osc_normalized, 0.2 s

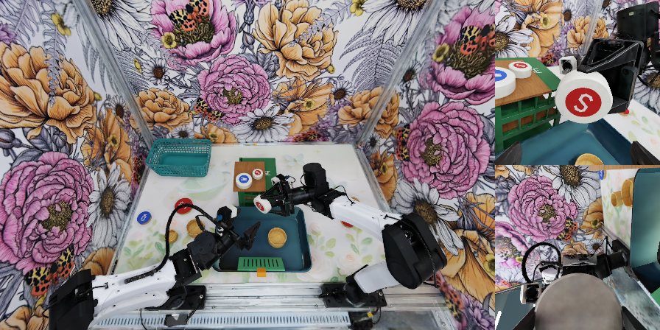R 245 -10 228, -13 98 -17, -21 -19 -96, 63. L 193 54 218, 72 -69 -6, -66 -71 24, 87. Camera -133 47 886, 64 1 -77, -1 -100 -2

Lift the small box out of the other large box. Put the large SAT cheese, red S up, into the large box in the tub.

[0.000, 0.000, 0.000, 0.003, 0.004, 0.002, -0.13, -0.003, -0.001, 0.001, -0.001, -0.004, 0.002, -0.87]
